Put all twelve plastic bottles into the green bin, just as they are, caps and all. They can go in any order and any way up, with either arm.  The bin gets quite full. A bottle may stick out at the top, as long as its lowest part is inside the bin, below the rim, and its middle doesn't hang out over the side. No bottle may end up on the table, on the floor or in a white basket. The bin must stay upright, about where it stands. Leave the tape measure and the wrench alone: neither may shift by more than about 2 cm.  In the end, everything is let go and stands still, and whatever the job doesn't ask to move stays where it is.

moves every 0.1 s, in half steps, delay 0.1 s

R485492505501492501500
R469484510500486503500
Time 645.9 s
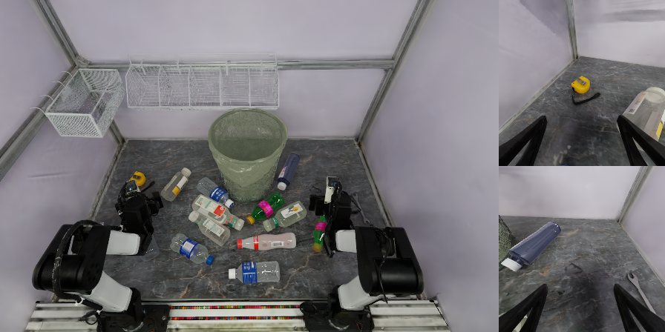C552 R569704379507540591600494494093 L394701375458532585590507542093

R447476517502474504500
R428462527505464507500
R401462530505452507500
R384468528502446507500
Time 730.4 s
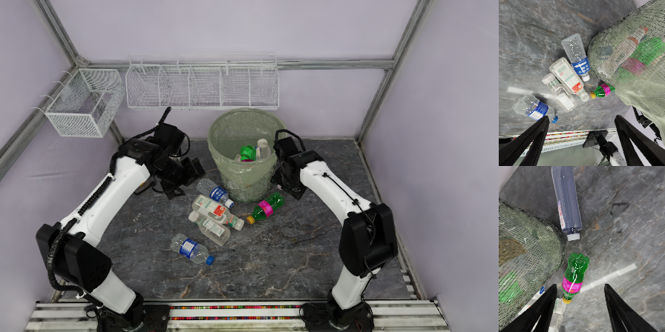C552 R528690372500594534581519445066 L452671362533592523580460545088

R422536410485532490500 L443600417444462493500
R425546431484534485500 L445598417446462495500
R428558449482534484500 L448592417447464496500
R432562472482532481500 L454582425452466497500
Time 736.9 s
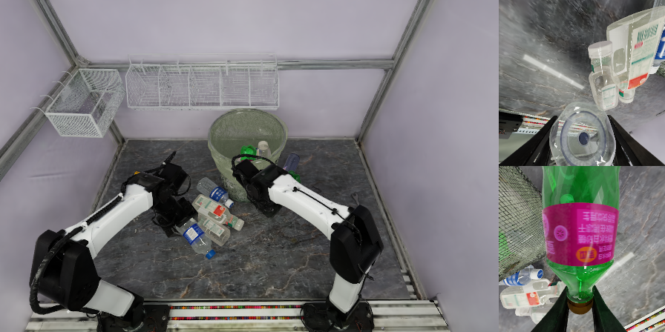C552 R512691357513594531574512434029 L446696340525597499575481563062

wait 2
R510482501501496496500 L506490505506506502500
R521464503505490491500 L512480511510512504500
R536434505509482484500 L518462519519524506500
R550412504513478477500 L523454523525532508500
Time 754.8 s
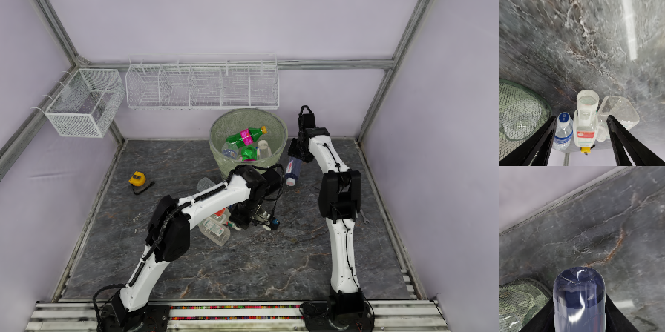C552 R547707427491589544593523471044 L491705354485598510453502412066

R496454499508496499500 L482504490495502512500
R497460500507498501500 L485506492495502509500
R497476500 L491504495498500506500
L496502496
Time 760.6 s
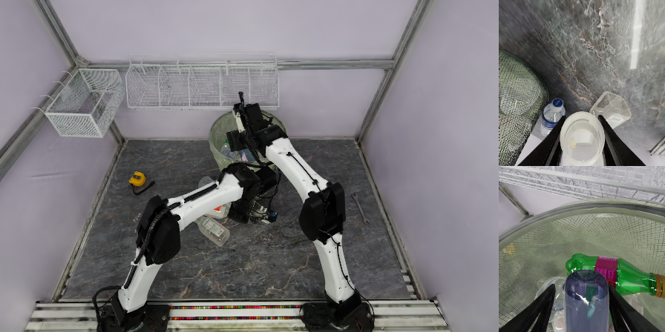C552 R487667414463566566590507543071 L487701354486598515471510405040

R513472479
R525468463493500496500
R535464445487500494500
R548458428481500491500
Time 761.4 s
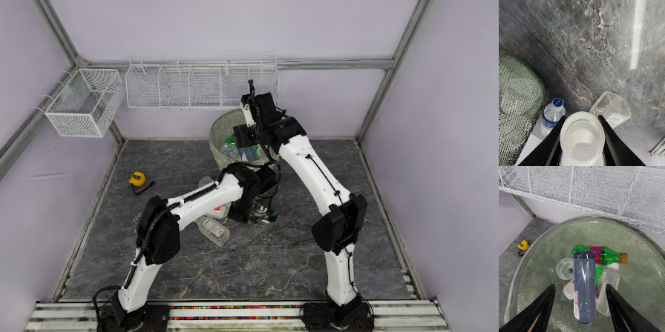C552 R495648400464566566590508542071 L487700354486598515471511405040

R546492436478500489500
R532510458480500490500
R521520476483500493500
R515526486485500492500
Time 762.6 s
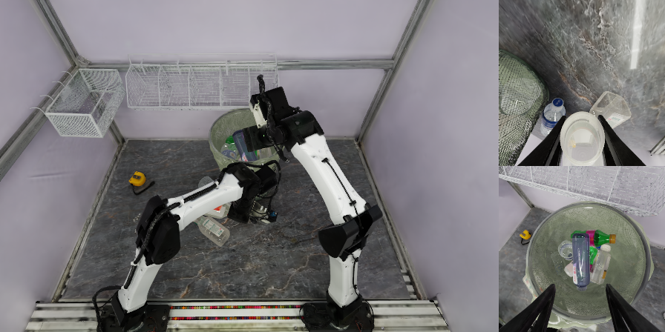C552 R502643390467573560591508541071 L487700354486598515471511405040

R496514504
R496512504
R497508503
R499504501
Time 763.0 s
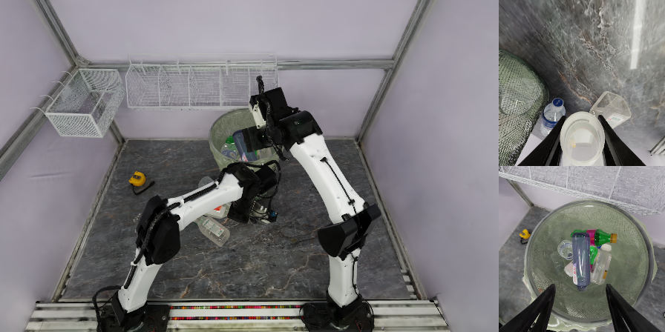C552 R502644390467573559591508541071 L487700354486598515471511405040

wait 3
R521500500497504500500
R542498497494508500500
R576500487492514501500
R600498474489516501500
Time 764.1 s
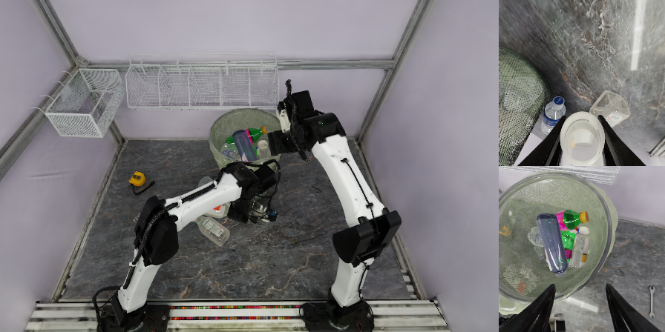C552 R522649388477580555596509527071 L487699354487598516472512405040

R598518411491516495500 L477420514510448458500
R588524415493514493500 L474416517510440453500
R563534420495510493506 L474416520507436447500
R544540424498504493506 L477416520505436443500
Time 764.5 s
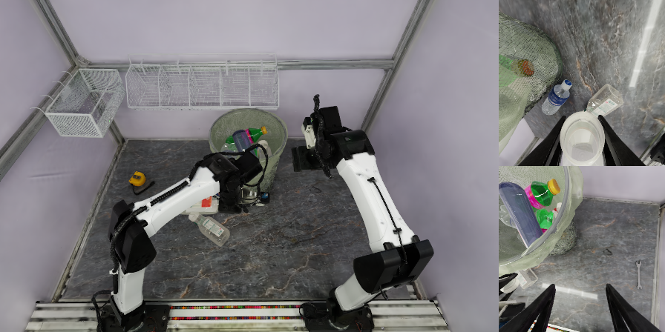C552 R540653374485585551598508516071 L482685355499597523495523403040

R505540440502494494506 L482416524503436439500
R478534459508488497500 L485416529502436438500
R459526477513484498500 L488418532499440435500
R447522485514482499500 L491416535499442432500
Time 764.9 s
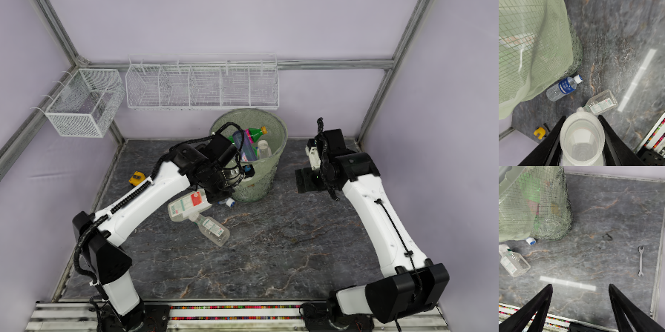C552 R543665361486588545598506518079 L475668359519593533536524410040

R446516492516482500505 L491414537497444431500
R446512492514484502505 L494408540497446428500
R446512492514484502500 L497406543497450425500
R446512492516484503500 L500398545497452422500
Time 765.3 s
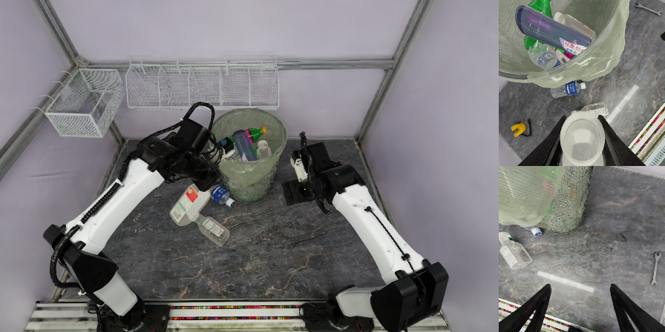C552 R534672358482588544596505529083 L470655363534585541566509426040

R444512491516484503500 L502388549498454421500
R444512491514486505500 L505380552501456418500
R443510492514486505500 L506376556501460415500
R444512493513486506500 L505376558501462415500
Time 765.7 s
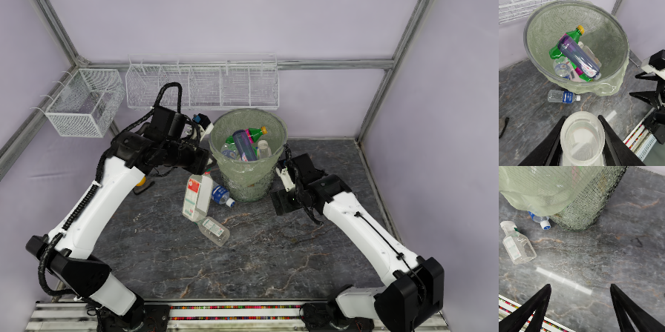C552 R526677355478588543592505538083 L467644369546574549581487443040

R444514493515486508500 L508372563501464415500
R443514492515486508500 L511372566502466416500
R441516491513486506500 L516376570504470420500
R440514492513486506500 L519386578504472423500
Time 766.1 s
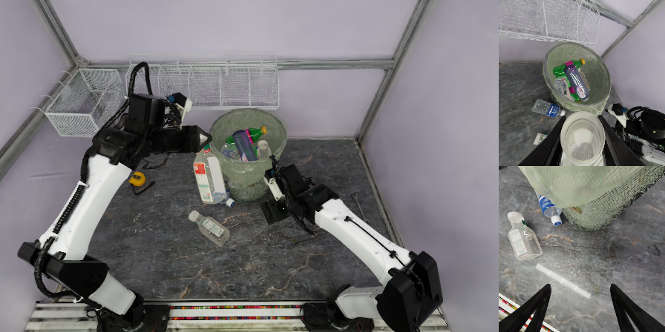C552 R517684351472586542587505549083 L465627377558554561581453465040

R439516494513486506500 L524408591506476433500
R440524492510488506500 L527428602506478439500
R439526491510488506500 L534454613510480450500
R439524491512488508500 L534468618515480459500
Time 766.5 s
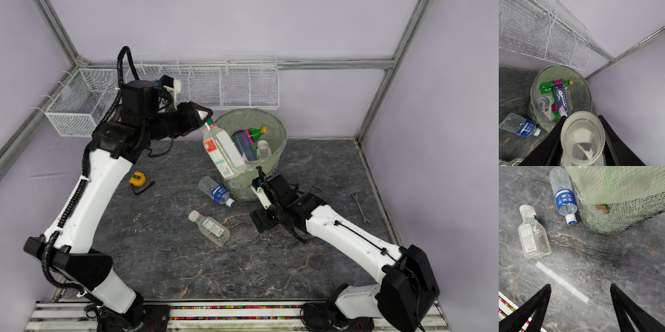C552 R508689348467585541582504558083 L467616387562536569568431475040

R437522492512486508500 L543488624520480472500
R437522492512486508500 L550502625524480482500
R437522492512486508500 L561522615525484493500
R437522490512486508500 L566538607525486498500
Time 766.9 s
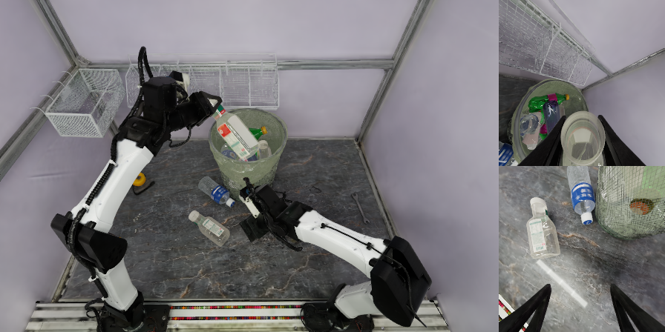C552 R499696345462584539576504565083 L473620403558529576564426480040

R437522490512486508500 L562546590523490501500
R437522490513486509500 L558548576523492504500
R436522488513484509500 L549546562521494503500
R437522487513484509500 L543548554519496503500
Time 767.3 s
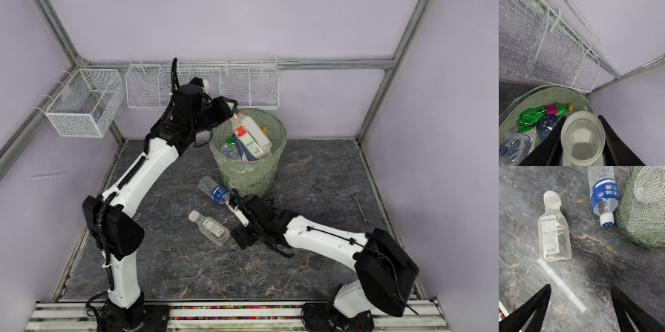C552 R491702342458583537570504572083 L483630413554528579567429479040

R438518488513484509500 L534554549516498503500
R444516488513486509500 L530560545513498503500
R450510490512488508500 L525558541511498502500
R457506491512490508500 L522552536510500501500
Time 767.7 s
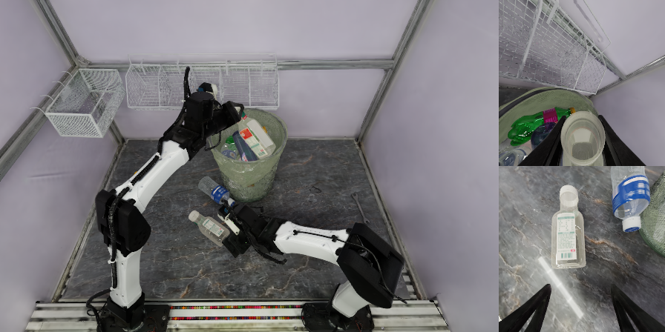C552 R483708338453581535563503578083 L487638418552527581569431478040

R470498498510494506500 L519532530511500499500
R480494501509498505500 L516520525510500498500
R489490504507500504500 L513514522510500498523
R490492502506500502500 L512516519508502499523
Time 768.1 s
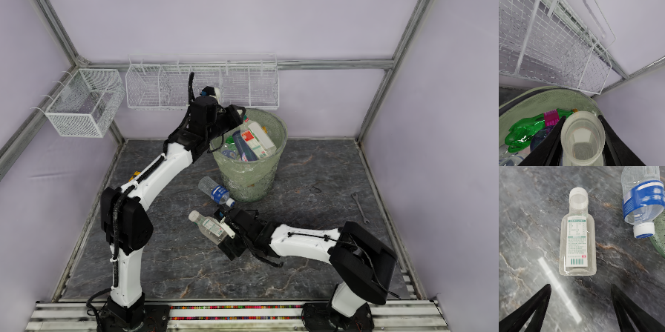C552 R480709338451580535560502580083 L488641419552526582570432477044

R492492501 L512520519506502500514
R492494501 L511522518
R493494502 L511522515
R496496502 L508518509
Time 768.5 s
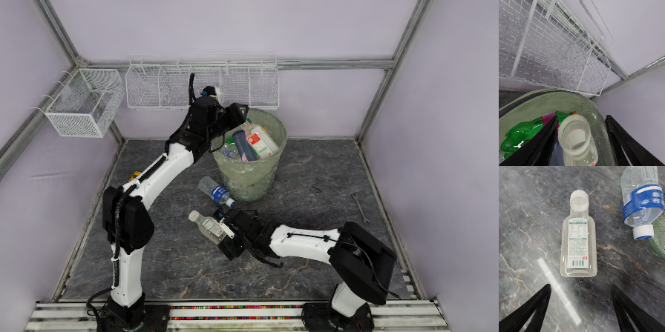C552 R479709338450579536560501580083 L489642421552524582570432476061

R497496503 L501498493499502504500
L497480476498504509500
L493466451491506519500
L487450430486508525500
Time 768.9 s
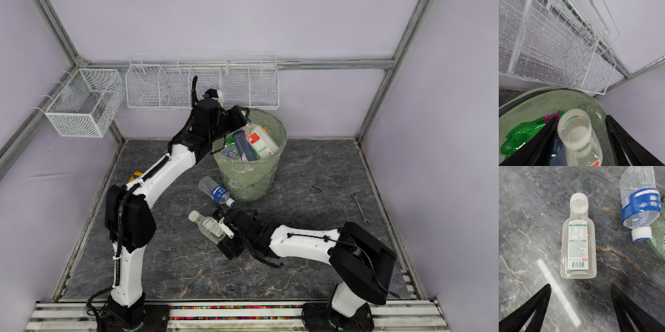C552 R479709338450578537560500580083 L489645421552527581572434476061

L480424402485510532500
L470408380484510536500
L462412370484510539505
L457430371480510541505
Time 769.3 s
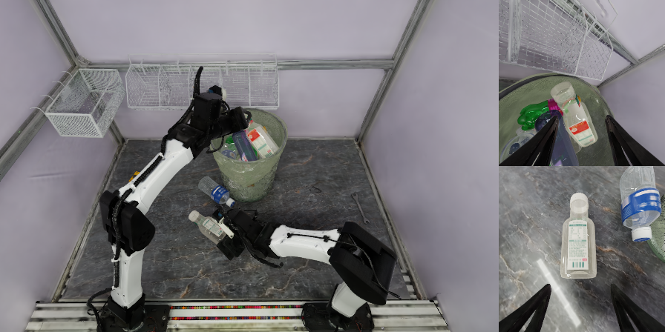C552 R479709338450578537560500580083 L490641413552540576578442477061

L456462386480508538507
L454486401478506537500
L462508429480502528500
L467506452486500519500
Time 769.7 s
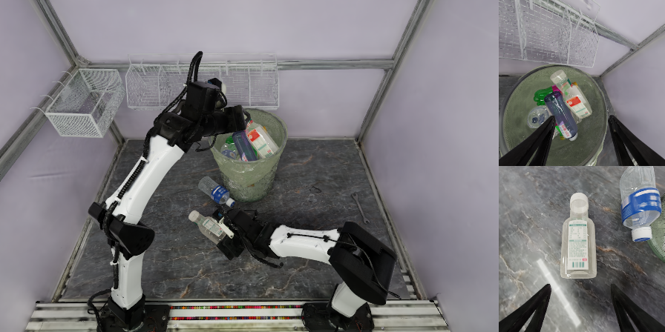C552 R479709338450578537560500580083 L487630397549552570585455474069

L474508472489498512500
L479500479493498507500
L482496484
L485492487
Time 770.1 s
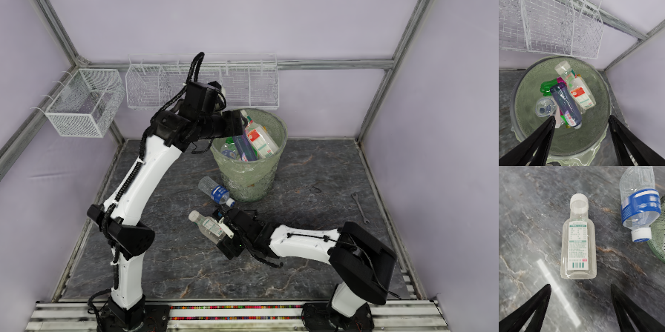C552 R478708338450578537560500580083 L486632393546558567587458475069

L488488489
L491488492
L493492496
L496496496
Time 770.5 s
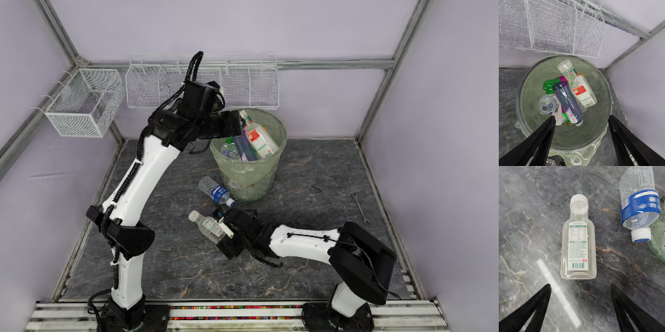C552 R478708338450578537560500580083 L484631392545559567588459476069

L498496496
L500494497
L499494499
L499494499
L499494499
L500494497
L500494497
L499496499
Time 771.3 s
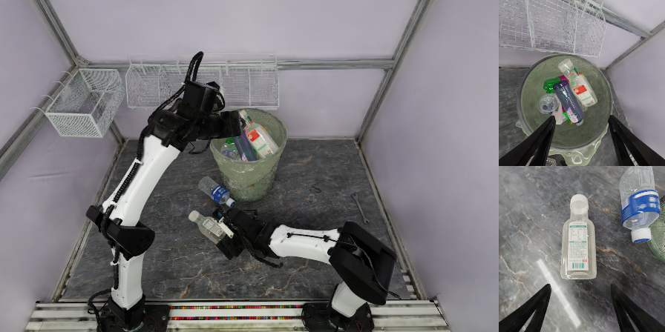C552 R478708338450578537560500580083 L484631392545559567588460476069

hold
hold
L503504500
L503504503
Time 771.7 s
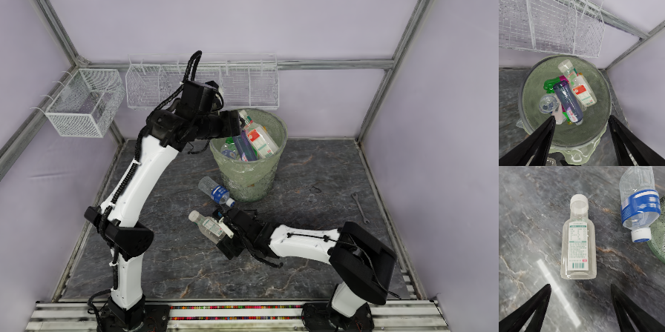C552 R478708338450578537560500580083 L484630391545559567588459476069

hold
L500498503
L503498503
R492510503 L491506498496502499500
R481520507500498500500 L478514494492502501500
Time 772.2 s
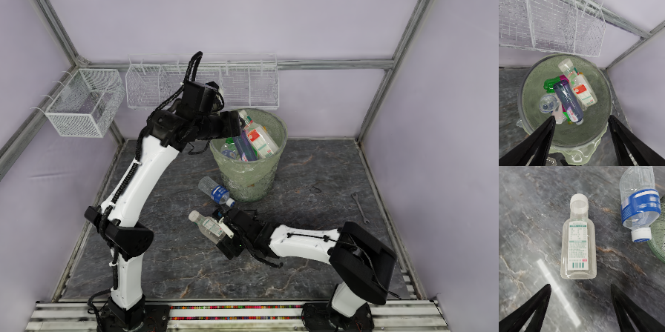C552 R478708338450578537560500580083 L484631391545559567588460476069

R471530512 L462526488485504502500
R463532515502496504500 L447532485480504501500
R460524518503496508500 L432544477473506503500
R460518521505496510500 L426554469469508505500
